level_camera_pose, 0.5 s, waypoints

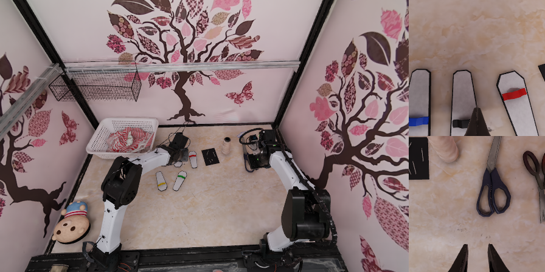R 233 756 494, -9 91 40, 97 0 23, 26. L -131 848 607, 5 81 58, 100 -1 -8, 0. Camera 894, 0 75 66, 100 0 0
R558689374491591540597500523026 L467712402505581558600499492000

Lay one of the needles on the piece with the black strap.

R558689374491591541597500523026 L463713404498580560600500503000
